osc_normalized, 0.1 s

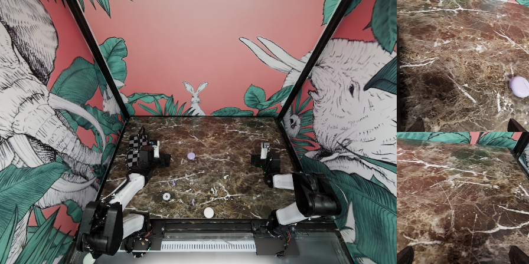R 375 -324 65, 88 -10 -47, -6 -99 10, 93. L 336 250 105, 74 -19 -64, -8 -98 20, 84. Camera -126 53 887, 63 -1 -77, 0 -100 0

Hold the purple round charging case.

[0.000, 0.000, 0.000, 0.000, 0.000, 0.000, -1.00, -0.113, -0.106, 0.002, -0.024, 0.177, 0.022, -0.40]
